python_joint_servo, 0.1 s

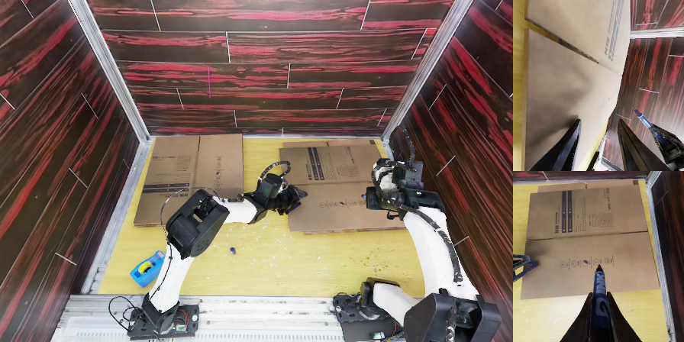R joints -14 62 54 -47 -5 -7, 280 -354 185, 57 -5 -82, -9 -100 0, 18. L joints -46 127 75 24 22 -79, 357 -154 68, 29 -85 -44, 16 -42 90, 49. Camera -120 35 874, 61 -3 -79, -6 -100 -1
right.servo_j([-0.247, 1.084, 0.947, -0.820, -0.093, -0.123])
right.gripper.move(0.018)
left.servo_j([-0.807, 2.212, 1.309, 0.414, 0.384, -1.382])
left.gripper.move(0.049)

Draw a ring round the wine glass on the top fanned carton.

right.servo_j([-0.221, 1.059, 0.836, -0.702, -0.043, -0.062])
right.gripper.move(0.000)
left.servo_j([-0.813, 2.235, 1.308, 0.429, 0.377, -1.381])
left.gripper.move(0.050)
